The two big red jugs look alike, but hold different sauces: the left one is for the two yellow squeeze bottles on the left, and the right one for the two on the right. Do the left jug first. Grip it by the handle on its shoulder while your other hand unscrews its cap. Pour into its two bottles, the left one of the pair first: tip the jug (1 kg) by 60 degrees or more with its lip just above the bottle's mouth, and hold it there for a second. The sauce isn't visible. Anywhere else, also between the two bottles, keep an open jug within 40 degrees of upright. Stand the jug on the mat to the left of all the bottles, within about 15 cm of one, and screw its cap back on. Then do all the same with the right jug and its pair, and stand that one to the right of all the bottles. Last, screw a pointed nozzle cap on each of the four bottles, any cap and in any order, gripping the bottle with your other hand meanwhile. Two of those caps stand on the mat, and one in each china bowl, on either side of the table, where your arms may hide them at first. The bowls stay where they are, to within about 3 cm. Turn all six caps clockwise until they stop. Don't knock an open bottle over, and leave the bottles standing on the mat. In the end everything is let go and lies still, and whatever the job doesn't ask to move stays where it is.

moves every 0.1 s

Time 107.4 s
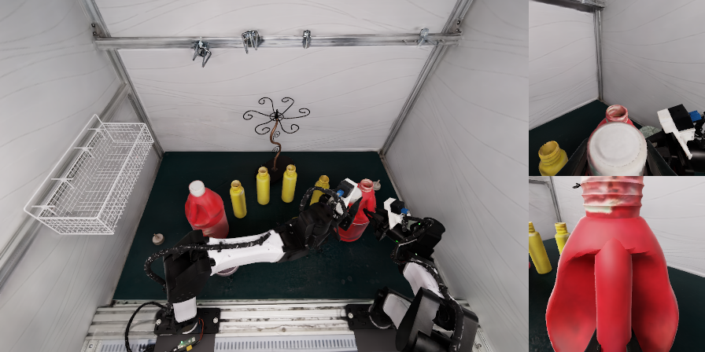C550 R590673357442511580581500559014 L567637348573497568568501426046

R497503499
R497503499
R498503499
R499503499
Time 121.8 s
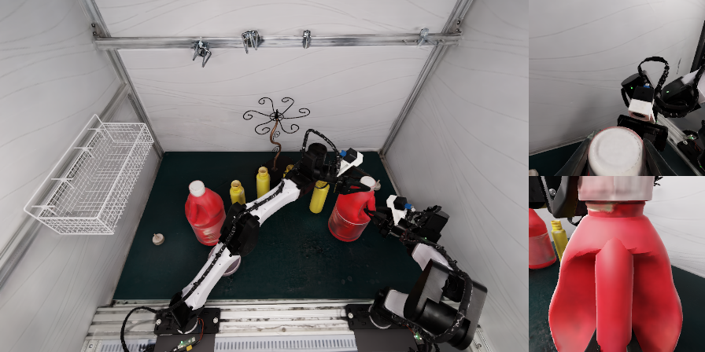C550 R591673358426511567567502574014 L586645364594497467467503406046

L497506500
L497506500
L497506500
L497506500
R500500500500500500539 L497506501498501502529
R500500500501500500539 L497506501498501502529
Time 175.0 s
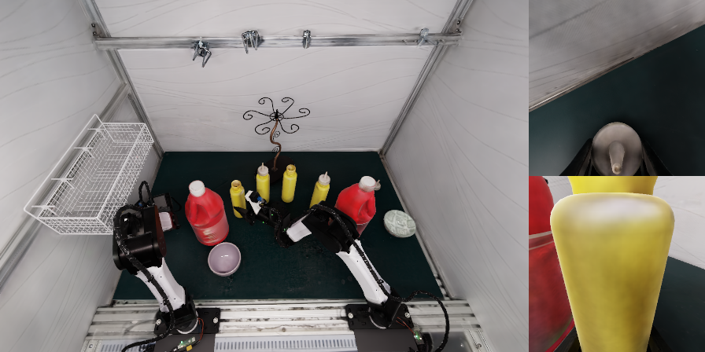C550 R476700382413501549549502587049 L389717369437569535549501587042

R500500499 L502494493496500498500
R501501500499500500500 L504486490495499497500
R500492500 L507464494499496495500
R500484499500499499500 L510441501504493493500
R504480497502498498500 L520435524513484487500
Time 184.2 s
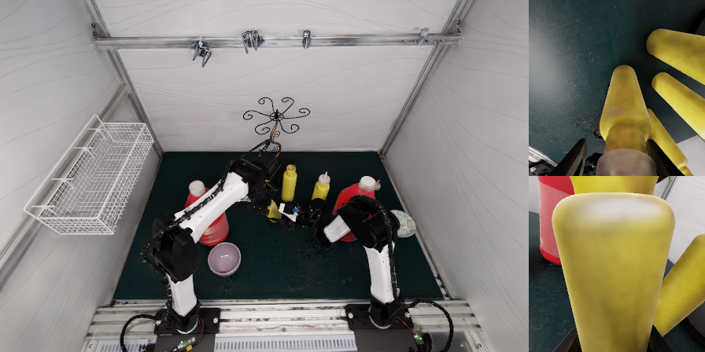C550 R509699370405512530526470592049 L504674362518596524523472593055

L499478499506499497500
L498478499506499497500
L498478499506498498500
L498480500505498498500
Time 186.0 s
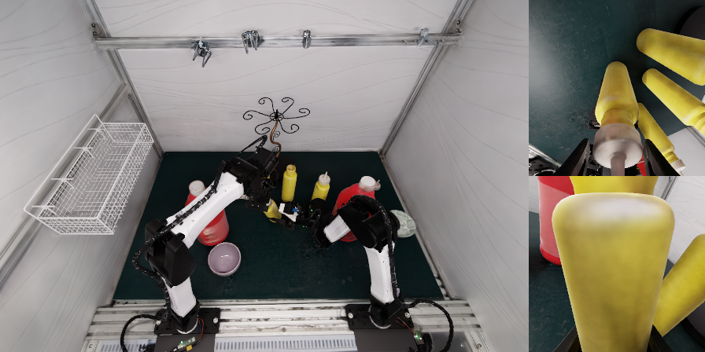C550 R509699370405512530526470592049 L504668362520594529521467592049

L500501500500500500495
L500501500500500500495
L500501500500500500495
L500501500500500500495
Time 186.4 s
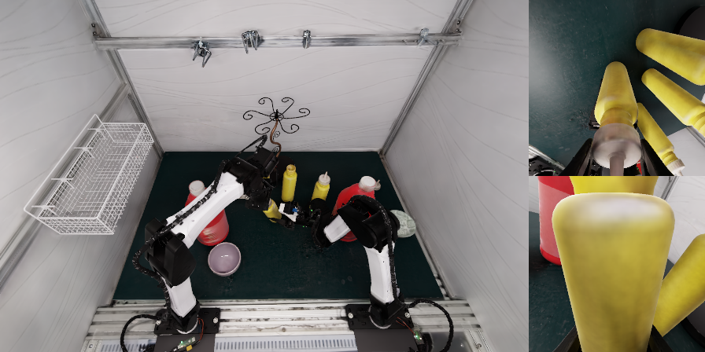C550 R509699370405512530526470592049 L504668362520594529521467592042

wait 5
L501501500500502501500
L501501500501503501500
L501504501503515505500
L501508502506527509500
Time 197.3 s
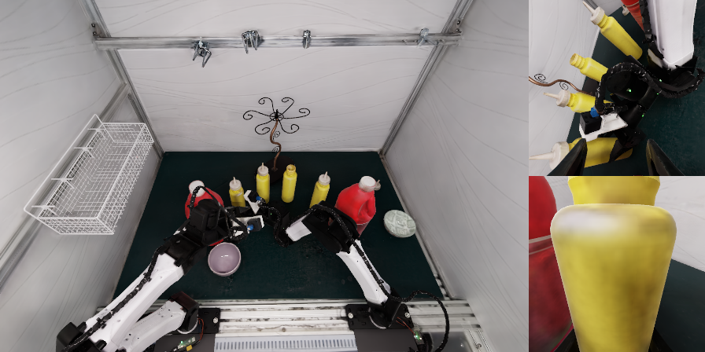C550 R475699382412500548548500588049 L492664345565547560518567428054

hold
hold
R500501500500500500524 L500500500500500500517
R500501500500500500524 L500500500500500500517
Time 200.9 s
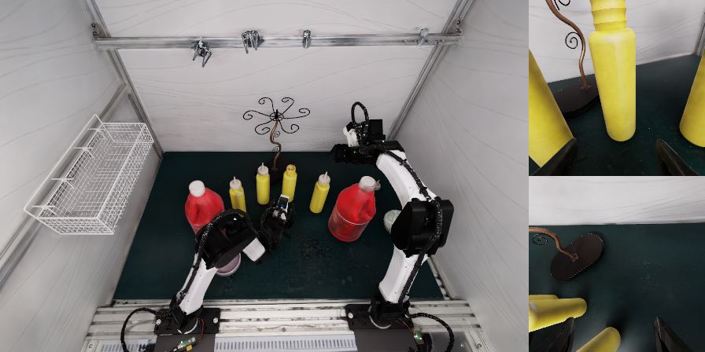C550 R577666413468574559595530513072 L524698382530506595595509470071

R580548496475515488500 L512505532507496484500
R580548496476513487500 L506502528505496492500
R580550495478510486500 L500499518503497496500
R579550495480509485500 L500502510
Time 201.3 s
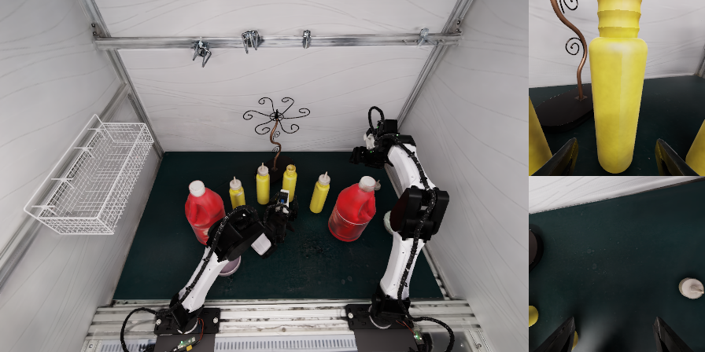C550 R604679417487587547598520490072 L526697390527497596596500473071

R578552494482507485500 L501508503
R577551495484506485500 L501511502
R567551497487504487500 L501511502
R559550499489503489500 L501511502
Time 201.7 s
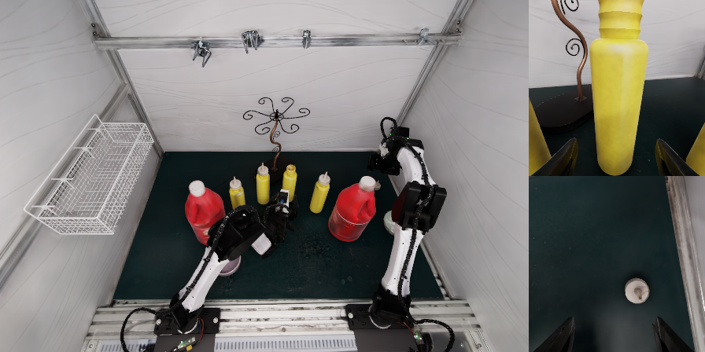C550 R628695418502593536598506479072 L526698390527497596596500473071

R534541495491501494500 L500509501
R515532494494499497500 L500504501
R502517494496497499500
R499509495498497499500 L500498501
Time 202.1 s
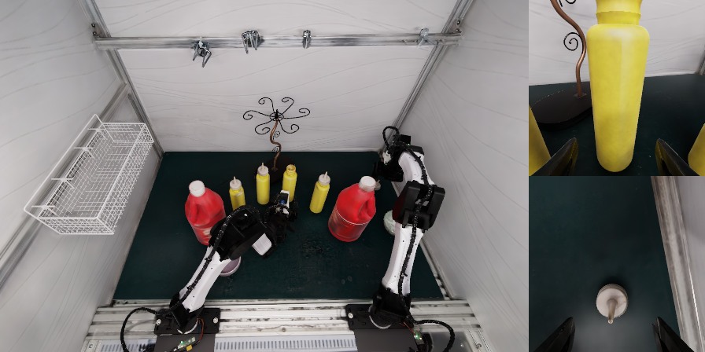C550 R634705417506595531597502476072 L526700390527498596596500473071

R499503496499497499500
R498503495498497500500
R498501494498497500500
R498500495498498500500
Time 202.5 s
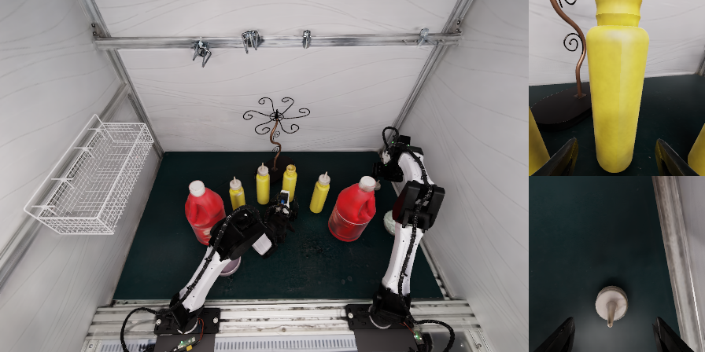C550 R635705418506595531597501477072 L526700390527498596596500473071

R498500495
R498499495
R499500495
R499499495
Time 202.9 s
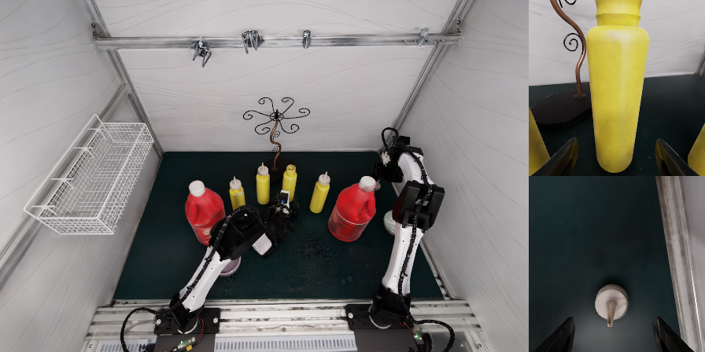C550 R634706417506595530598501478072 L526700390527498596596500473071

R499497497
R499496499
R500496500
R500495501
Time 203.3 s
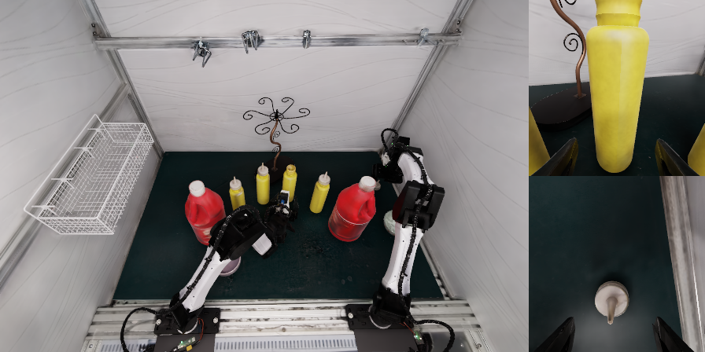C550 R634707416505596529598501478072 L526700390527498596596500473071

R501495501
R500495501
R500503505503500499484 L503502509499500501500
R500512508504500499484 L505504517498501502500
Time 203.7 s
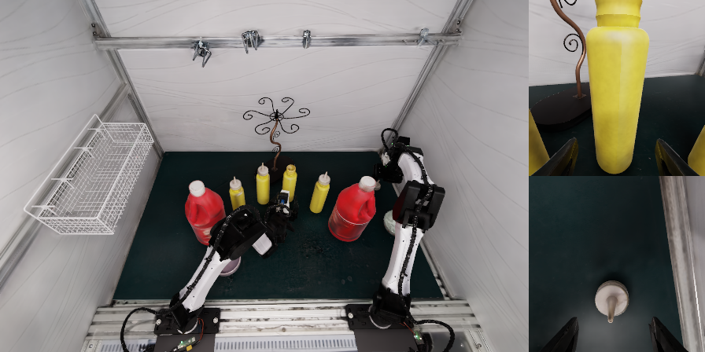C550 R634707416505596529598501478061 L527699391526497596596500474071

R499520508503500499491 L506504524
R498524508 L505506525498501503500
R498522508 L506508520498501503500
R498522506502500499500 L507508516497501503500
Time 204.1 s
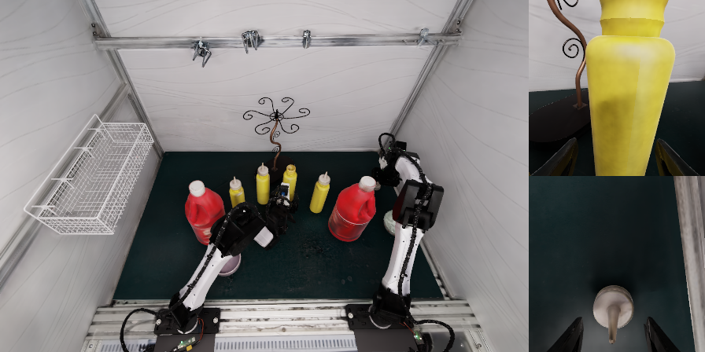C550 R633713416505595529598501479057 L527698399525496597597499475071

R499517506501500499500 L507507511498502503500
R500515505 L506505509498502502500
R500512505 L504505506
R500512503 L503506503498501502500
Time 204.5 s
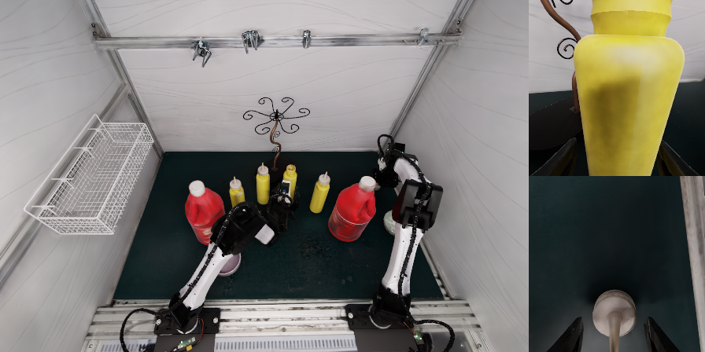C550 R633714416506595530598501479057 L528698402525496597597500475071

R500511503 L502506502
R499511503 L503506501
R499510503 L502506501
R499510502 L502505501
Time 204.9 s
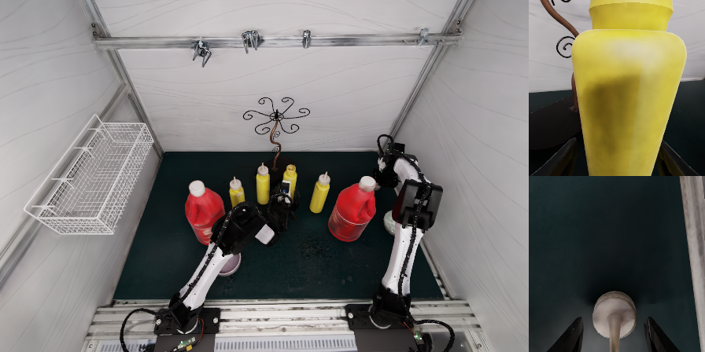C550 R633714417506595531598501479057 L528699402525497597597500475071

R500510502 L502504501
R500510500 L502503501
R501509500 L501502501
R500509499
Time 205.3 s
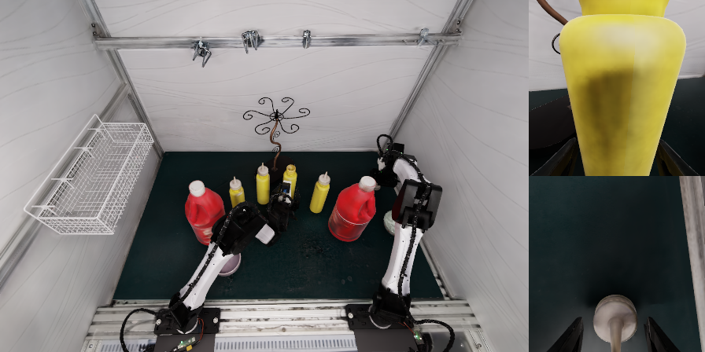C550 R633715417507595532598500479057 L529700402526498597597501474071

R500509498
R500508498
R500506498
R500503499
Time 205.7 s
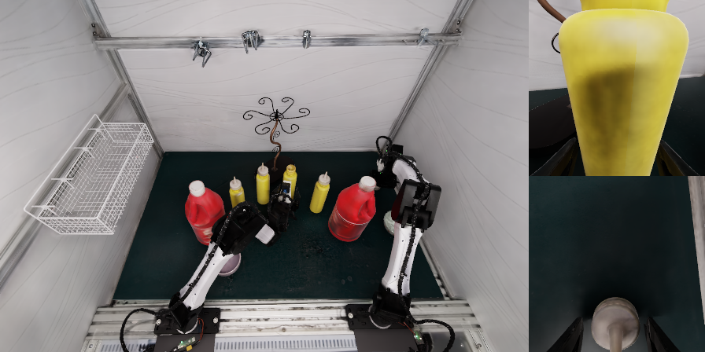C550 R633717417506595530598500479057 L529700402526498597597501474071

hold
hold
hold
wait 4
R500499499500500501483 L500499500500500500472
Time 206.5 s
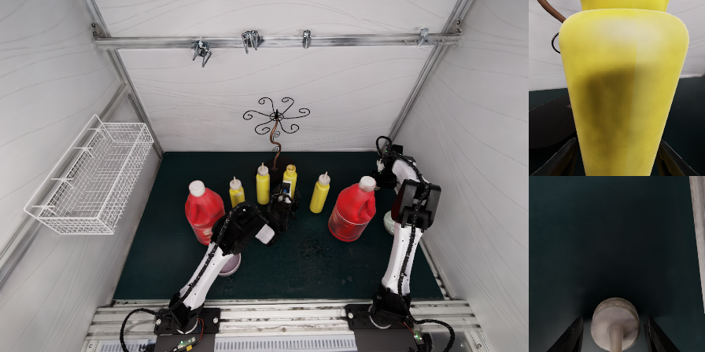C550 R633717417506595530598500479057 L529700402526498597597501474071

R500499499500500501483 L500499500500500500472
R499499500500500501490 L500499500500500500485
L500499500500500500495
hold
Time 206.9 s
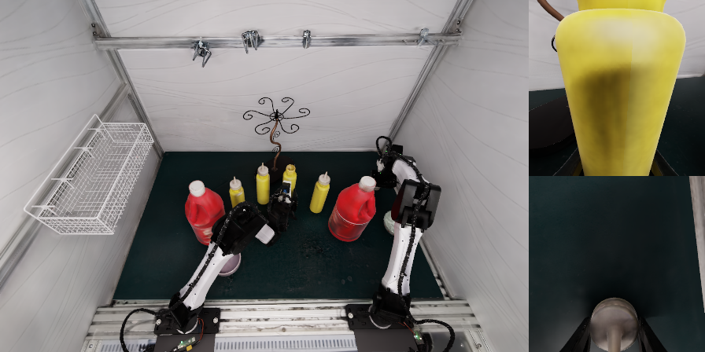C550 R633717417506595530598500479042 L529700402526498596597501474048

hold
L500499500500500500506
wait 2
R499499498499500500500 L500500500
R499500497498500500500 L500501500
R498490492496499501507 L501493499
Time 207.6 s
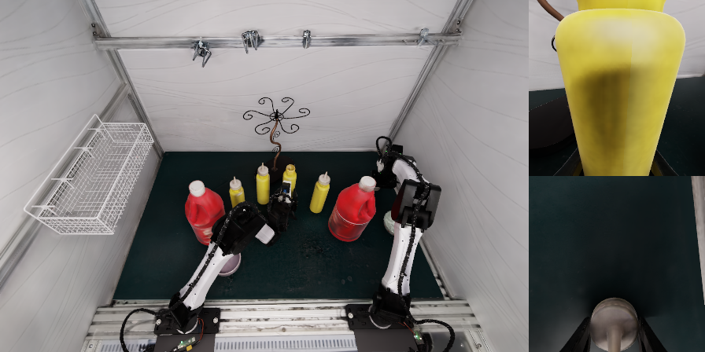C550 R633717416506596528598501478042 L529700402526498596597501474048

R497480489495499501500 L501485499500501501500
R494457489495493500500 L505481497501505502500
R490438488496486499500 L509476494502509502500
R478428485498469496500 L514474488505517504500
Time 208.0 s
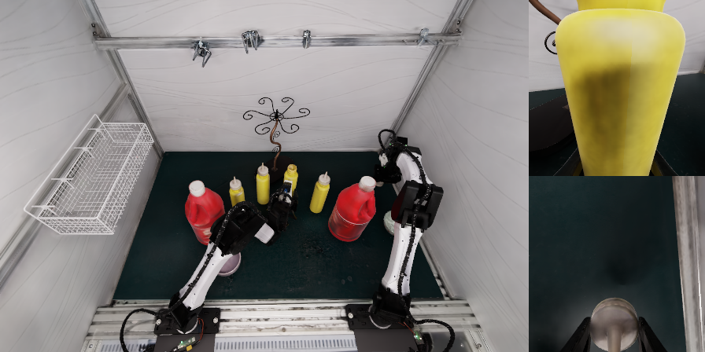C550 R632704415505596526599500484042 L530700402531500595595503469048

R464430480499453494500 L516472482508524506500
R450437472498442493500 L517472479509528506500
R444432472501437492500 L517471477510530506500
R443428474506435491500 L518472475511530506500
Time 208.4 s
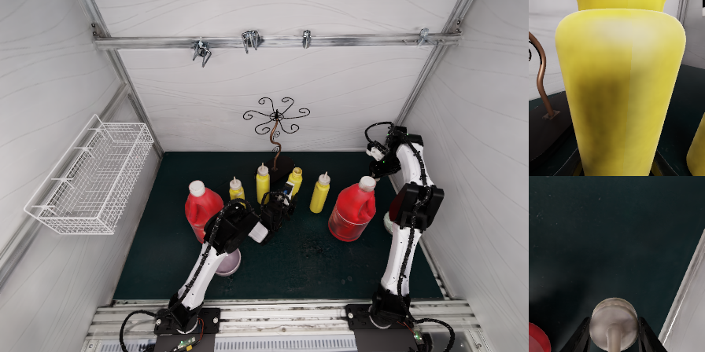C550 R619689409497597523594495534042 L533699398552502585585511448048

R444428474509435490500 L519473473511531506500
R444432473511435489500 L518474472512531505500
R444437474512435489500 L517475471511532505500
R442441474513436488500 L515477471511531505500
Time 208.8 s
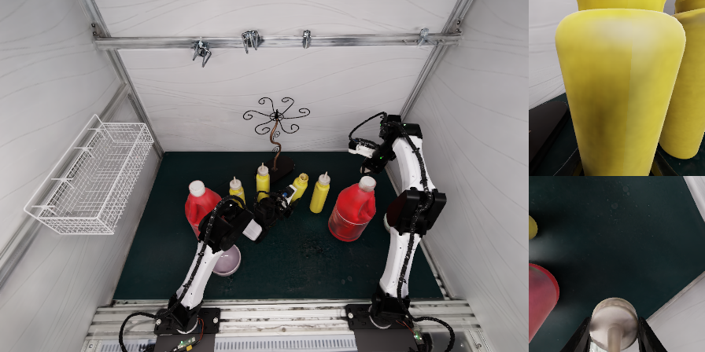C550 R604674403491596526563485576042 L536699393571503570569519430048

R441443474514437488500 L514478470511531506500
R438445472516438489500 L512480471511530506500
R437446470517439490500 L511482471510529506500
R433451463516441492500 L509483476509525504500
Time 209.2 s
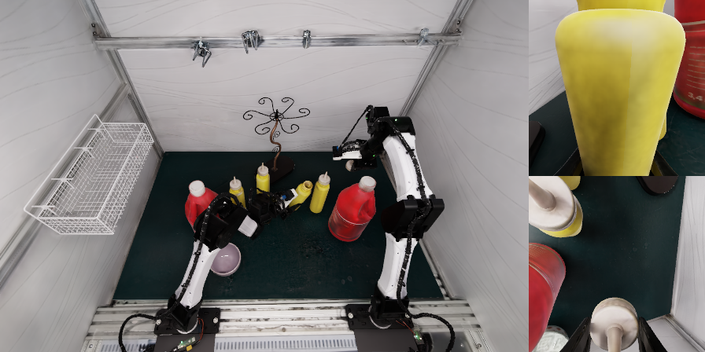C550 R582659396483594531500469595042 L538699386588506546543528414048

R431457458515443494500 L508482481509520503500
R429474451509447499500 L507483488508514501500
R430490445503452503500 L505484493507509499500
R439512449496460504500 L504493496505506499500
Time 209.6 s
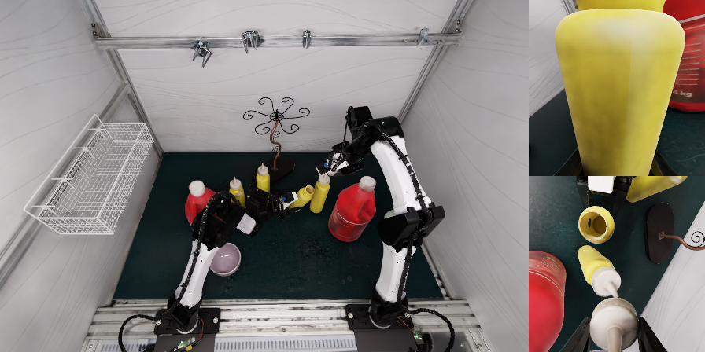C550 R559653382470592524453464580042 L539699383593507535531532411048

R446525456492466505500 L503502498504504499500
R463523469494476504500 L502502499504502499500
R476515479496484504500 L501502499503501499500
R487503489500490504500
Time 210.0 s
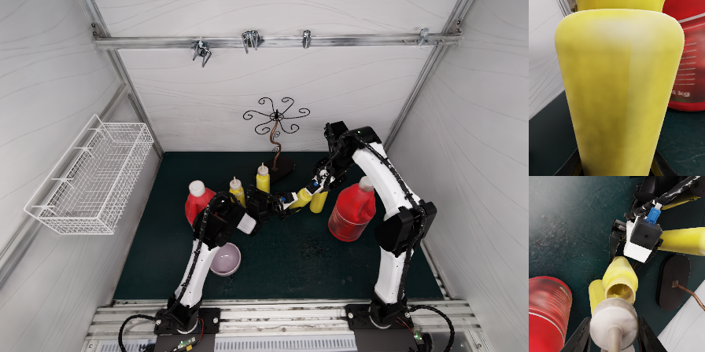C550 R548662373466594506436472572042 L539699383594506534530533411048

R493495494502494504500
R496494495503496504500
R497494495502497503500
R498494495502497503500
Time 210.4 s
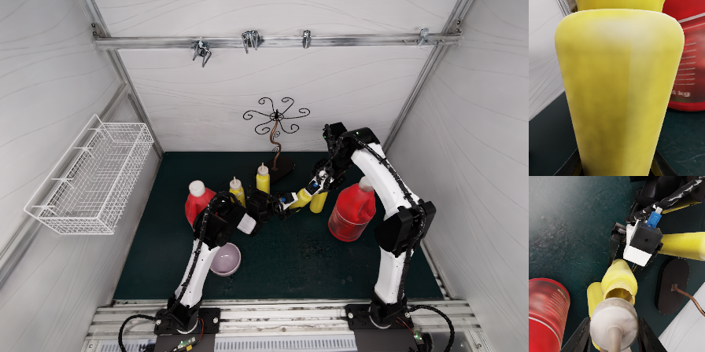C550 R547663372465593505435471570042 L539699383594505533530534411048

R498491495503497503500
R498492495502497503500
R498493496502498502500
R499496498
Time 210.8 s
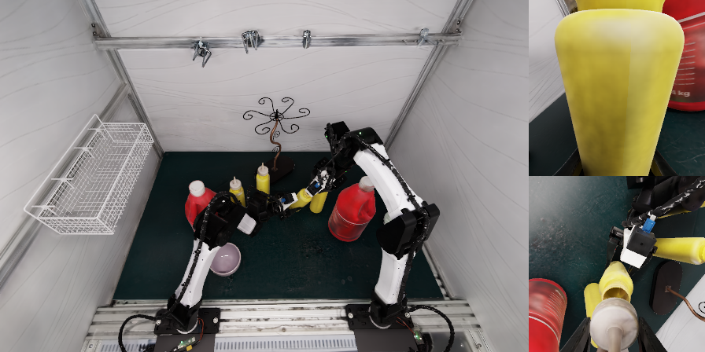C550 R547661371462592507434468568042 L539699383594505533530535411048

hold
R501502500
R500502500
R500502500
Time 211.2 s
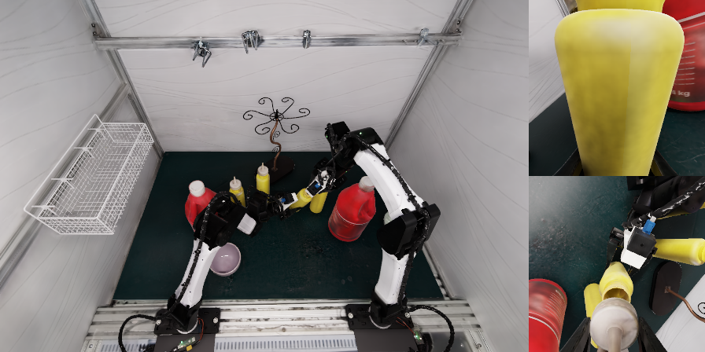C550 R547661371462592506434468567042 L539699383594505533530535411048

hold
hold
R498502503501501500509
R496504505502501501500
R494509507
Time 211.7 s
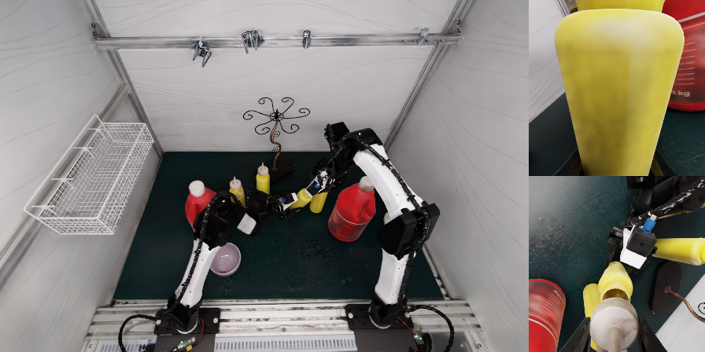C550 R546662372462592507434468567042 L539699383594505533530535411048

R493512508
R492513507
R492515506
R495513505
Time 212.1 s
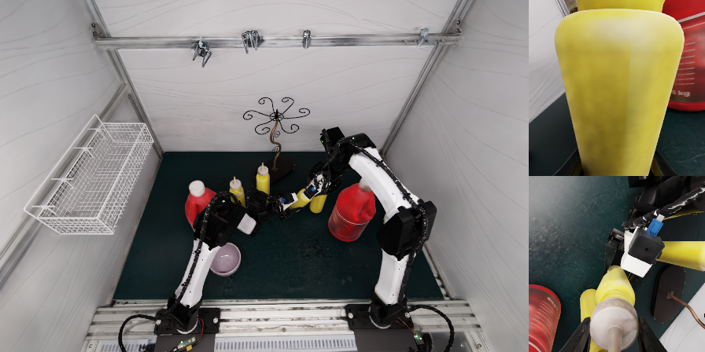C550 R544668372461592506433467567042 L539699383594505533530535411048

R498511507502502500500
R498506507502504500500
R498502507501505500500
R497501511500516504500
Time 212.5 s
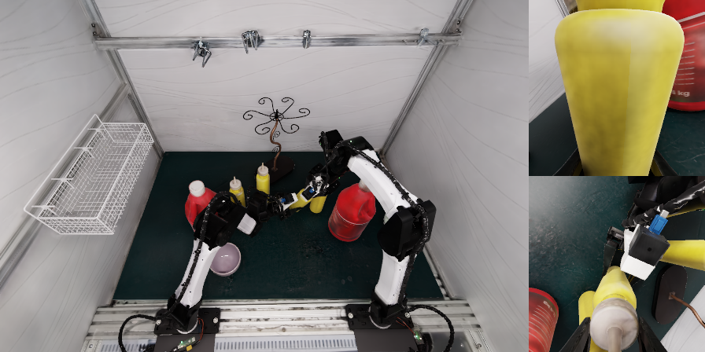C550 R544670373460592506435467568042 L539699383594505533530535411048

R496500515498526508500
R497498517495545515500
R496497518491559521500
R496497517489567525500
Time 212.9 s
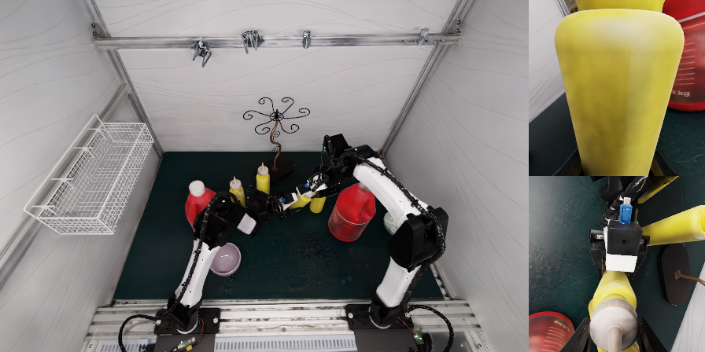C550 R543670373455587518470466589042 L539699383594505533530535411048

R497496517488570526500
R499497516487571526500
R503497516487573525500
R505499514487574524500
